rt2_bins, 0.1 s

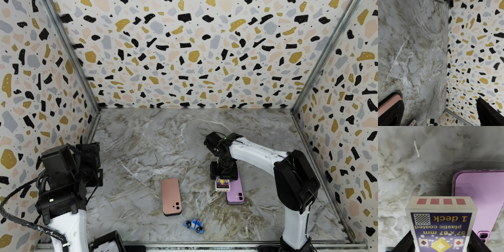R 273 -93 62, -6 -3 -100, -3 -100 3, 60. L 234 352 293, 82 0 -57, 57 1 82, 88. Camera -138 62 889, 65 -1 -76, 0 -100 1

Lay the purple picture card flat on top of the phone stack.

0 129 123 127 129 127 129 120 128 128 128 128 128 128 11
